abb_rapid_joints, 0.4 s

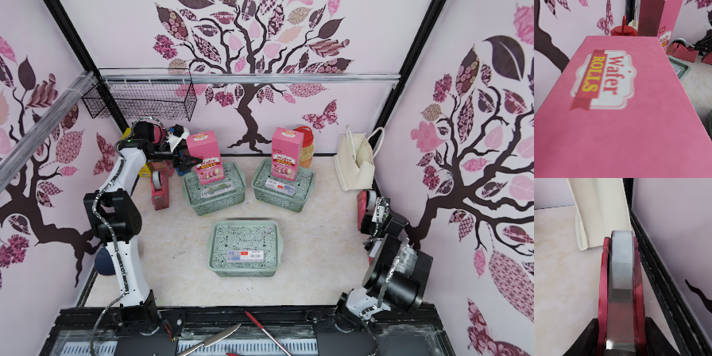R joints -35 86 26 29 -18 -12, 337 -474 83, 84 -20 -50, -23 -97 1, 42. L joints 4 126 119 -47 65 51, 524 202 255, 34 -87 -36, -93 -37 -1, 91. Camera -128 -59 891, 64 -1 -77, -1 -100 0
T_ROB_R: MoveAbsJ [-35.0,86.4,25.7,28.6,-18.1,-11.7], vmax, fine, tool0;
T_ROB_R: g_MoveTo 41.9;
T_ROB_L: MoveAbsJ [4.4,126.4,119.3,-47.1,64.7,51.4], vmax, fine, tool0;
T_ROB_L: g_MoveTo 91.1;

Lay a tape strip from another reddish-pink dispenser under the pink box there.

T_ROB_R: MoveAbsJ [-34.8,86.4,25.7,28.9,-17.8,-11.5], vmax, fine, tool0;
T_ROB_R: g_MoveTo 37.1;
T_ROB_L: MoveAbsJ [4.4,126.4,119.3,-47.1,64.7,51.2], vmax, fine, tool0;
T_ROB_L: g_MoveTo 91.6;
